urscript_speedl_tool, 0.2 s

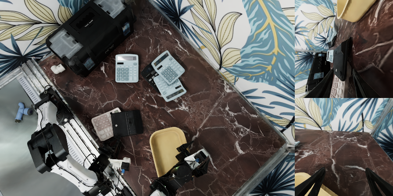R 225 828 -48, 74 40 54, 62 -9 -78, 93. L -128 866 -5, 54 38 76, 5 88 -47, 46. Camera 923, 0 97 22, 100 0 0

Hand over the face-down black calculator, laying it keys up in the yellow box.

speedl(in_tool([0.000, 0.000, 0.000, 0.00, 0.00, 0.00]), a=5) # right
rq_move(0) # right
speedl(in_tool([-0.004, 0.023, 0.011, 0.02, -0.03, 0.10]), a=5) # left
rq_move(131) # left
